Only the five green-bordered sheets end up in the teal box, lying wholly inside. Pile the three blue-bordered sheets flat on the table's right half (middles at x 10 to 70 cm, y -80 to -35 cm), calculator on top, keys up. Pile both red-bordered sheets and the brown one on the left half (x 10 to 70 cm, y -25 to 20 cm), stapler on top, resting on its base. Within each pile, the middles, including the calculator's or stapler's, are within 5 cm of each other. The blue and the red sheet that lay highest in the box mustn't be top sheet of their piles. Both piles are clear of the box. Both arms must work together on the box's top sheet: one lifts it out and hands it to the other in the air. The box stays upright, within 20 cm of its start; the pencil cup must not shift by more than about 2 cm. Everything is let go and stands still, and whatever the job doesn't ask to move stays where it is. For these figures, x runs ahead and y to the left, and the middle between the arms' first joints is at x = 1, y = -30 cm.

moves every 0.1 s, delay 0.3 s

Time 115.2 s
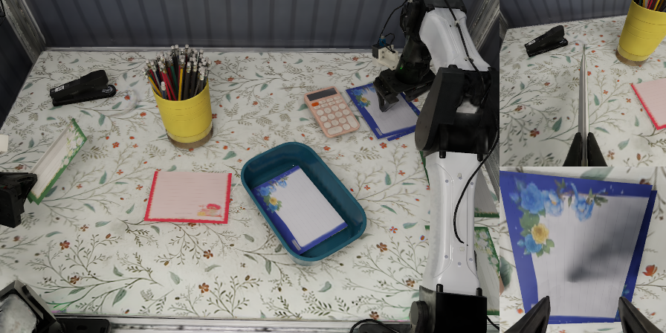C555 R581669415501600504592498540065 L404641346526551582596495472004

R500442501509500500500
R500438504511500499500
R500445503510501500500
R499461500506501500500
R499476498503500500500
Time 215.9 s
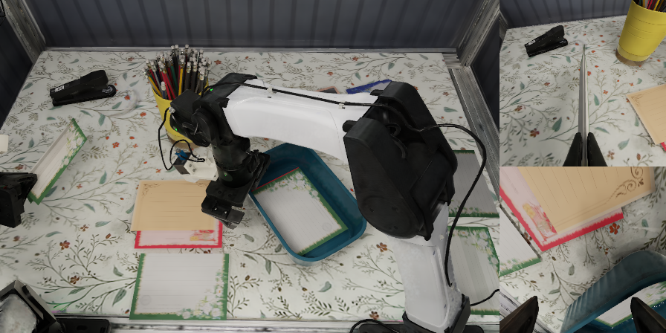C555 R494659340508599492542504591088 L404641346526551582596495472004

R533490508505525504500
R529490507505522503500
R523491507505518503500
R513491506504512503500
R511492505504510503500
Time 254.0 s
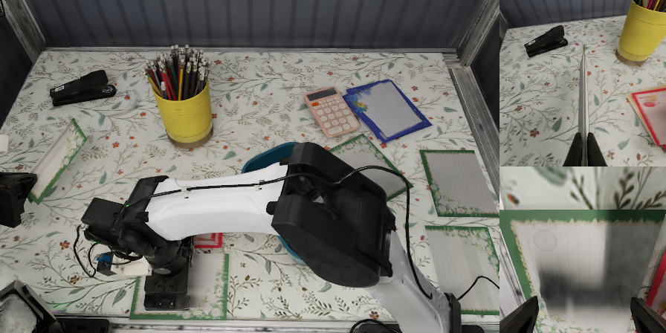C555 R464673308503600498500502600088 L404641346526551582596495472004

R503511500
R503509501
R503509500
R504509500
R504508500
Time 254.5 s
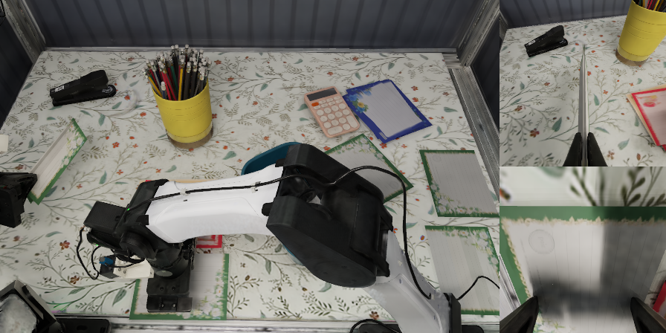C555 R465675308504600498499502600088 L404641346526551582596495472004

R503507500
R503507500
R503507499
R503506499
R503506499
R503506499
R503506499
R503506499
R503506500
R503506500
R503506500
R512512498499500494500
R522517497499500490500
R528517497498500488500
R532517497498500487500
R536517496498500487500
R538515497498500488500
R541515497498500487488
R542515497498500486488
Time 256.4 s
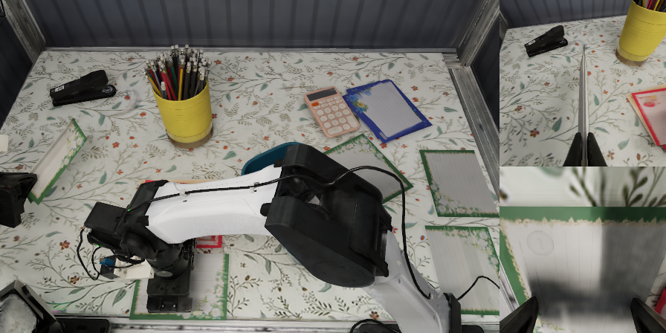C555 R465676308504600498499502600088 L404641346526551582596495472004

R539515497498500486478
R537516498498500487484
R528515499499500490476
R519515499499500493484
R512513500500500495476
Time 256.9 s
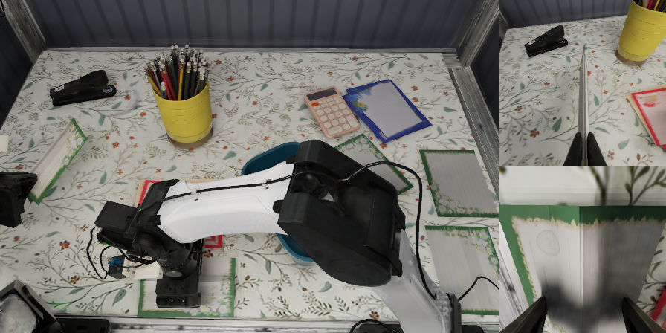C555 R468675307503600497499503600067 L404641346526551582596495472004

R507512501500500497484
R507511501500500496476
R508509501501500496483
R507508501501500496478
R507507501501500497486
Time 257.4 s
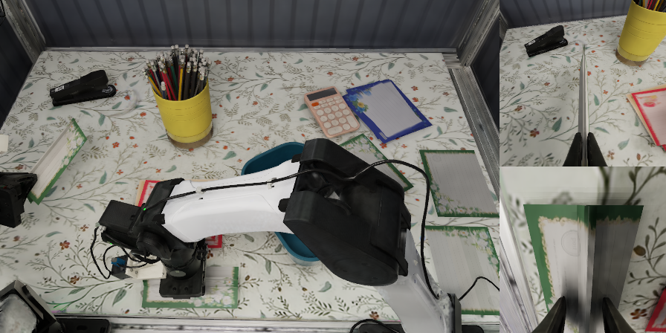C555 R469674307503600496499504600032 L404641346526551582596495472004

R507508501501500497488
R507509502501500497494
R507508502501500497495
R507507502501500497495
R505488503502501497495
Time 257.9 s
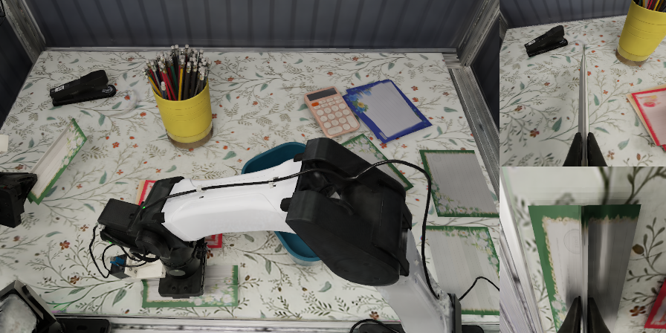C555 R469674307503600496499504600006 L404641346526551582596495472004

R502469503502501498495
R501448504
R500429503
R500439502
R504455500
R508470499
R504473500501501503495
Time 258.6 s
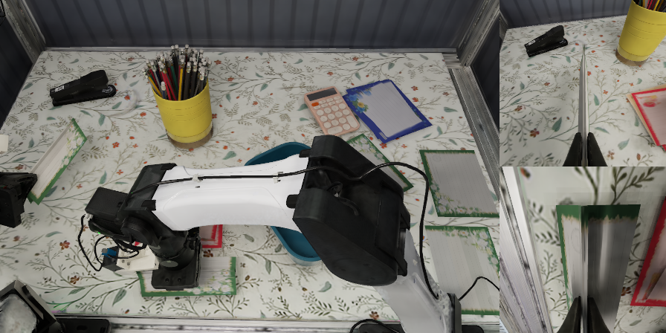C555 R468665308506600497499503600006 L404641346526551582596495472004

R500473501502501505495
R497474502502501506495
R495478502502501506495
R495487502501501504495
R498497500
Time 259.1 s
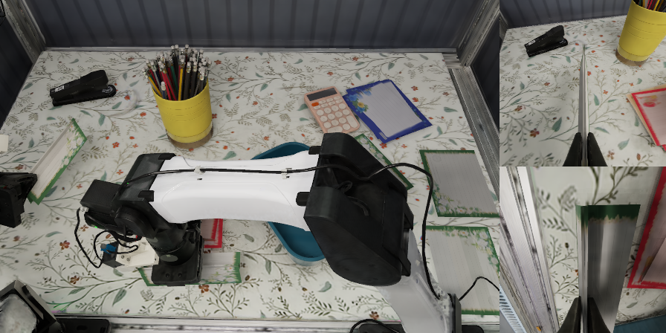C555 R471660308509600496499504600006 L404641346526551582596495472004

R500503500
R500504500
R500504500
R500504500
R500504500
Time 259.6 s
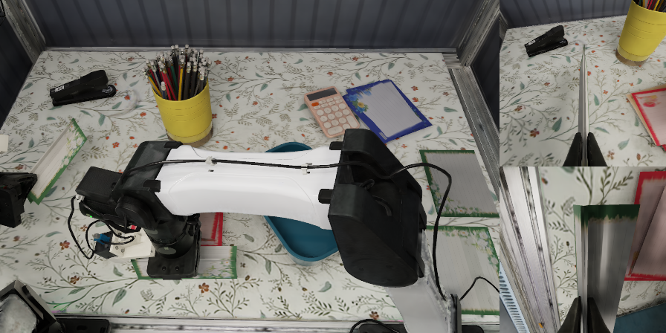C555 R470655308504600498500502600006 L404641346526551582596495472004

R500504500
R500504499
R500504499
R500504500
R514489510500508499495
R527474519500515499495
R537468525500520500495
R541464526500522501495
R534470517500518501495
R534480515500518500495
R536489516499520499495
R529492512499515499495
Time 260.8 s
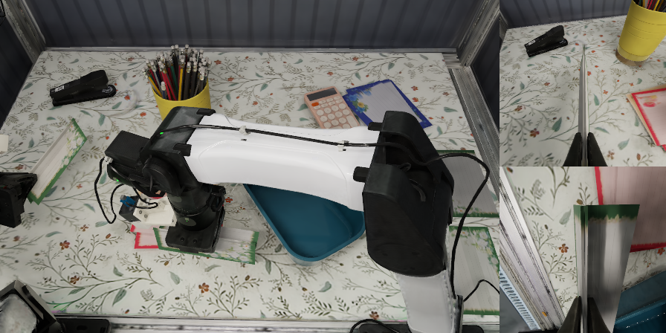C555 R479648318504600497520502598006 L404641346526551582596495472004

R529491516500517501495
R530491517501518501495
R526493512501515501495
R526492516502517502495
R529492519502519502495
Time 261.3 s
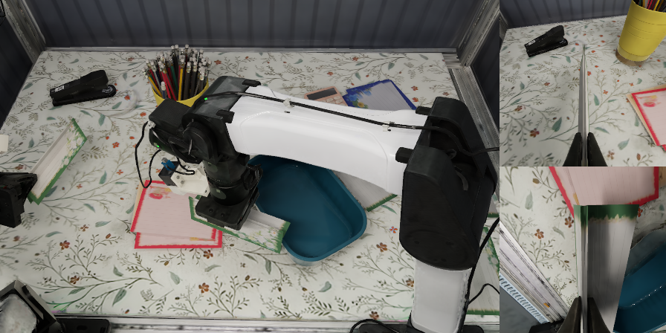C555 R492646325505600495542502591006 L404641346526551582596495472004

R524493516501515502495
R526493518502516503495
R528494520502518503495
R523494514502514502495
R525493517502516502495
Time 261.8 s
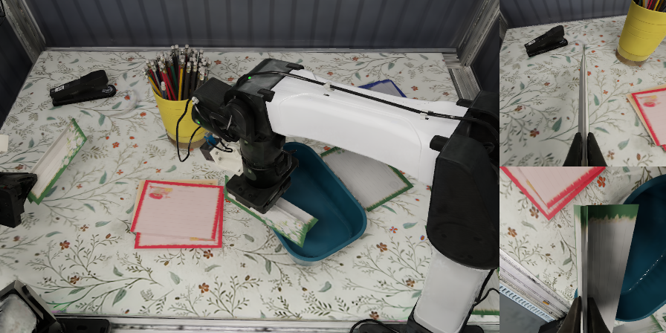C555 R504645333505600494562502578006 L404641346526551582596495472004

R527494519502518502495
R523495514501515502495
R522504514502514502495
R519513513502512502495
R513527508502508502495
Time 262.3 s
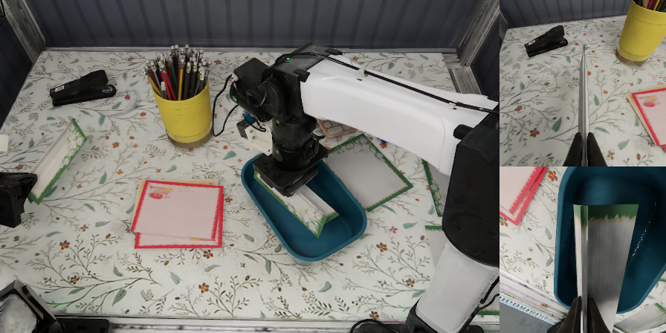C555 R515645340503600493578502563006 L404641346526551582596495472004

R504534506503505503495
R498531505504502503495
R493533506504500504495
R492536508504500504495
R493537506503500503495
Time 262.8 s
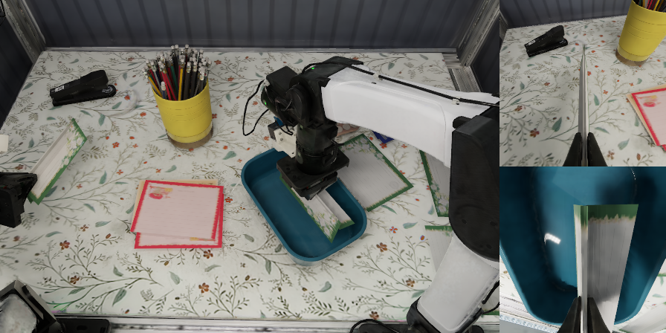C555 R524655343504600491586501551006 L404641346526551582596495472004

R494525506503499502495
R494511507503499502495
R495504505502499502540
R497503502501499501540
R498503500500499501540
